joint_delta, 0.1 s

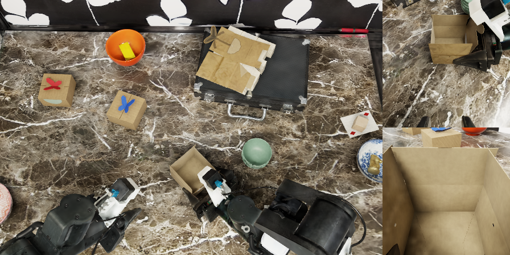R joints 53 118 20 80 10 3, 257 -5 24, 70 64 -31, 67 -74 0, 83. L joints -42 34 30 -36 3 4, 165 139 152, 51 -56 -65, -74 -68 0, 29. Camera -1 -3 939, 40 2 -92, 1 -100 -2

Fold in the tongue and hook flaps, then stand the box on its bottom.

R500500500500500500509 L500500500500500500501
